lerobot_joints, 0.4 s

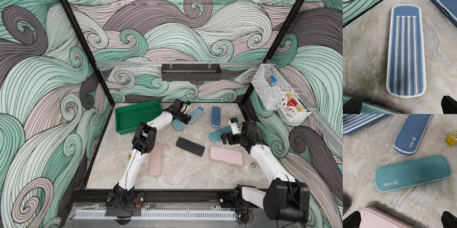R joints -6 69 45 -25 -10 -11, 330 -305 147, 66 12 -75, 18 -98 0, 93. L joints -31 141 119 -24 9 10, 539 -44 85, 51 -48 -71, -69 -72 -1, 94. Camera -128 50 895, 65 1 -76, 1 -100 -1
{"right_j1.pos": -6.2, "right_j2.pos": 68.9, "right_j3.pos": 44.6, "right_j4.pos": -24.8, "right_j5.pos": -10.5, "right_j6.pos": -11.4, "right_grip.pos": 100, "left_j1.pos": -31.1, "left_j2.pos": 141.3, "left_j3.pos": 119.2, "left_j4.pos": -24.2, "left_j5.pos": 8.8, "left_j6.pos": 9.7, "left_grip.pos": 100}

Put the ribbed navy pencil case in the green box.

{"right_j1.pos": -6.2, "right_j2.pos": 68.9, "right_j3.pos": 44.6, "right_j4.pos": -24.8, "right_j5.pos": -10.5, "right_j6.pos": -11.4, "right_grip.pos": 100, "left_j1.pos": -31.3, "left_j2.pos": 143.3, "left_j3.pos": 117.1, "left_j4.pos": -19.7, "left_j5.pos": 10.0, "left_j6.pos": 10.3, "left_grip.pos": 100}
